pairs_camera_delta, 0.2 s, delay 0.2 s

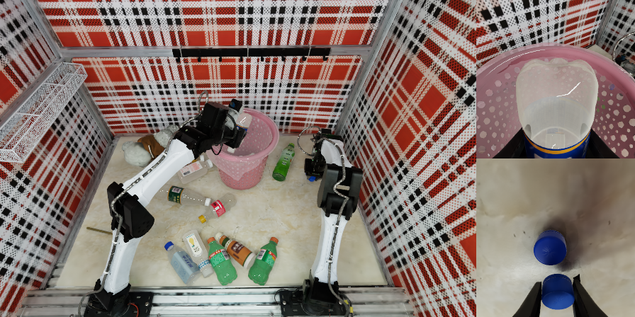R 321 83 1029, 1 59 81, 98 14 -11, 30. L -1 -98 857, 49 -19 85, 81 45 -37, 50. Camera 878, 0 -64 -77

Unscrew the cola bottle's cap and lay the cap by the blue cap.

R: position x=+0 y=+10 z=+2 rotation rx=-2.5 ry=+0.0 rz=+0.0 grip=-30 | L: position x=+4 y=-14 z=-5 rotation rx=+2.7 ry=+2.0 rz=-0.9 grip=-41
